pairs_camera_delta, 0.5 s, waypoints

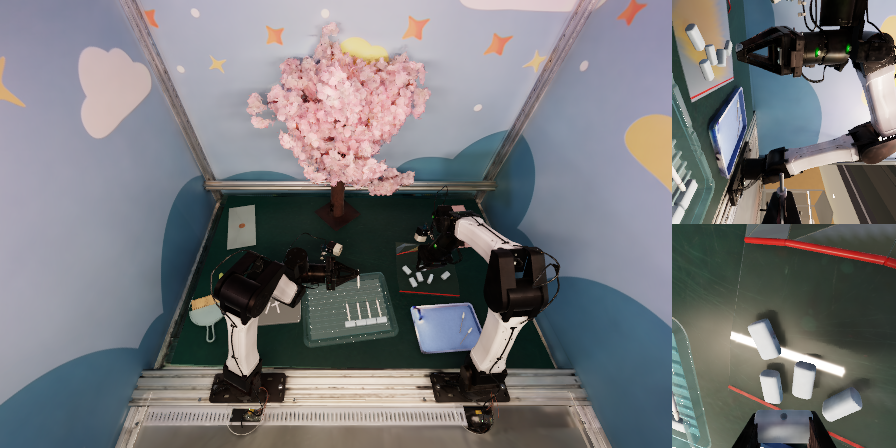R 297 148 933, -27 64 72, 94 2 33, 31. L 58 154 842, 100 1 0, 1 -65 -76, 4. Camera 883, 0 -63 -77

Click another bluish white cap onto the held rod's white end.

R: position x=-129 y=+50 z=-106 rotation rx=-6.4 ry=-29.9 rz=+31.0 grip=-5 | L: position x=+0 y=+0 z=+0 grip=-3
